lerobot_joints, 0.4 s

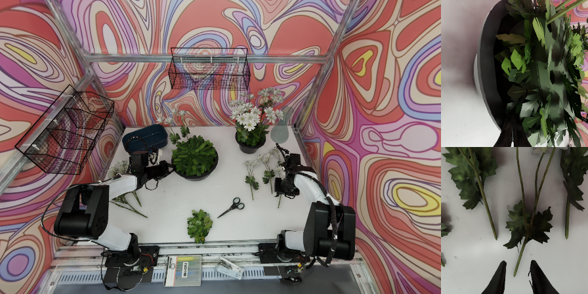R joints -8 75 45 -48 1 3, 242 -341 61, 19 -4 -98, -19 -98 0, 23. L joints -5 88 39 8 36 -33, 364 175 90, 55 -64 -54, -5 -67 74, 4. Camera -145 -34 857, 64 -2 -77, -2 -100 1
{"right_j1.pos": -7.5, "right_j2.pos": 75.5, "right_j3.pos": 45.3, "right_j4.pos": -48.2, "right_j5.pos": 0.8, "right_j6.pos": 2.6, "right_grip.pos": 24, "left_j1.pos": -4.9, "left_j2.pos": 87.8, "left_j3.pos": 38.7, "left_j4.pos": 7.6, "left_j5.pos": 36.4, "left_j6.pos": -32.9, "left_grip.pos": 4}

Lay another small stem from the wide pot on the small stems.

{"right_j1.pos": 4.7, "right_j2.pos": 72.2, "right_j3.pos": 49.8, "right_j4.pos": -51.2, "right_j5.pos": 2.5, "right_j6.pos": 7.6, "right_grip.pos": 25, "left_j1.pos": -4.9, "left_j2.pos": 88.5, "left_j3.pos": 37.9, "left_j4.pos": 4.1, "left_j5.pos": 35.2, "left_j6.pos": -33.1, "left_grip.pos": 3}
